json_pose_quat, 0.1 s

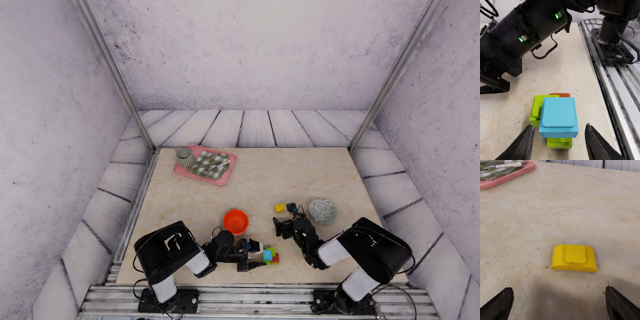R 305 -137 41, 83 28 -48, 32 -95 0, 86. L 137 -24 63, 5 -94 -35, -100 -4 -2, 48. Camera -95 51 895, 65 1 -76, 1 -100 0
{"right": {"position": [0.305, -0.137, 0.041], "rotation": [0.082, -0.849, -0.138, -0.503], "gripper": 0.086}, "left": {"position": [0.137, -0.024, 0.063], "rotation": [0.389, 0.590, -0.572, 0.416], "gripper": 0.048}}

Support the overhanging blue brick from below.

{"right": {"position": [0.332, -0.147, 0.042], "rotation": [0.065, -0.842, -0.106, -0.524], "gripper": 0.087}, "left": {"rotation": [0.389, 0.589, -0.572, 0.417]}}
